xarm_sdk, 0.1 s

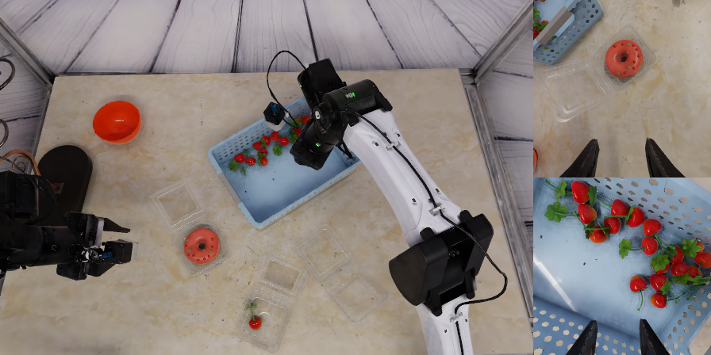R 475 -82 101, 14 21 -97, 85 -52 1, 35. L 277 267 142, 17 -52 -84, -96 10 -26, 42. Camera 156 7 761, 37 -1 -93, -2 -100 0
right.set_servo_cartesian([474.9, -82.0, 101.2, 179.2, -14.7, 58.6])
right.set_gripper_position(340)
left.set_servo_cartesian([277.4, 266.9, 141.6, -162.7, -28.9, -104.8])
left.set_gripper_position(407)

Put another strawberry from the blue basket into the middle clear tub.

right.set_servo_cartesian([486.9, -86.9, 97.0, 180.1, -15.4, 59.5])
right.set_gripper_position(344)
left.set_servo_cartesian([277.2, 266.9, 141.4, -162.8, -29.0, -104.7])
left.set_gripper_position(403)
